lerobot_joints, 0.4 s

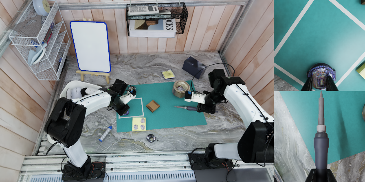R joints -3 76 58 -68 -12 -71, 228 -281 122, 9 22 -97, 93 -38 0, 15. L joints -30 101 60 -33 6 20, 303 105 31, 19 -24 -95, -79 -62 0, 19. Camera -141 43 871, 56 -2 -83, -7 -100 -2
{"right_j1.pos": -3.3, "right_j2.pos": 75.7, "right_j3.pos": 58.3, "right_j4.pos": -68.1, "right_j5.pos": -12.2, "right_j6.pos": -71.0, "right_grip.pos": 17, "left_j1.pos": -30.0, "left_j2.pos": 100.8, "left_j3.pos": 60.2, "left_j4.pos": -32.6, "left_j5.pos": 5.9, "left_j6.pos": 19.9, "left_grip.pos": 22}

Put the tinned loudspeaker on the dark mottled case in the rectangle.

{"right_j1.pos": -3.3, "right_j2.pos": 75.7, "right_j3.pos": 58.3, "right_j4.pos": -68.1, "right_j5.pos": -12.2, "right_j6.pos": -71.0, "right_grip.pos": 0, "left_j1.pos": -30.0, "left_j2.pos": 100.7, "left_j3.pos": 59.8, "left_j4.pos": -32.3, "left_j5.pos": 6.3, "left_j6.pos": 19.9, "left_grip.pos": 9}
